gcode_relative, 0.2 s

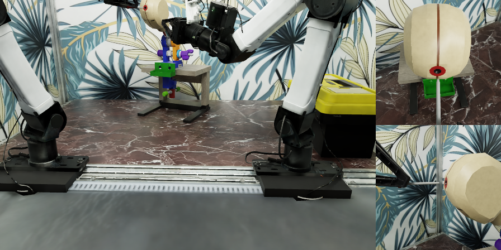R 282 21 350, 61 74 28, 77 -64 1, 31. L 303 135 404, 79 -42 -45, -48 -88 0, 29. Camera -658 -73 354, 95 4 -32, 4 -100 0

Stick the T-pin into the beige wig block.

T1 G91 G1 X0.0 Y0.0 Z0.0 A0.0 B0.0 C0.0 S29.8
T2 G91 G1 X2.8 Y-1.3 Z-0.2 A0.0 B0.0 C0.0 S0.0
